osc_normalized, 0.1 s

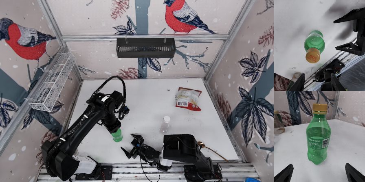R 154 121 68, 60 80 -10, 80 -60 5, 94. L 183 197 201, -1 0 -100, -75 -66 1, 47. Camera -129 63 888, 64 0 -77, -1 -100 0

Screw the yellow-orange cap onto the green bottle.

[0.000, -0.002, -0.001, 0.000, 0.000, 0.000, -1.00, -0.002, 0.000, 0.004, 0.000, 0.000, 0.000, 0.04]
